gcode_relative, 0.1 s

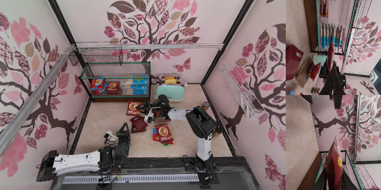R 319 96 197, -7 100 -3, 7 4 100, 27. L 193 170 212, 100 -4 -5, 5 8 100, 0. Camera -123 61 883, 64 0 -77, -2 -100 -1

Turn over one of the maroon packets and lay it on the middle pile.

T1 G91 G1 X-0.5 Y-1.2 Z-0.1 A-0.1 B0.1 C0.0 S24.3
T2 G91 G1 X8.3 Y-0.1 Z-1.2 A0.7 B-1.2 C1.6 S0.0
